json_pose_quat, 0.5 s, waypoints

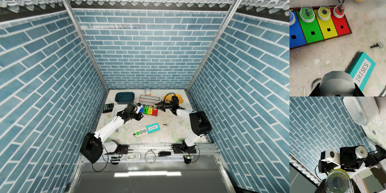R 335 -57 201, 1 100 -6, -54 -5 -84, 31. L 262 86 151, 34 -58 -74, -52 -77 37, 40. Camera -107 61 891, 63 -1 -77, -1 -100 1
{"right": {"position": [0.335, -0.057, 0.201], "rotation": [0.658, -0.698, 0.208, 0.191], "gripper": 0.031}, "left": {"position": [0.262, 0.086, 0.151], "rotation": [0.262, 0.906, -0.216, 0.251], "gripper": 0.040}}

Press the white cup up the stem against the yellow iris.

{"right": {"rotation": [0.657, -0.699, 0.207, 0.191], "gripper": 0.020}, "left": {"position": [0.291, 0.027, 0.215], "rotation": [0.405, 0.799, -0.201, 0.397], "gripper": 0.030}}
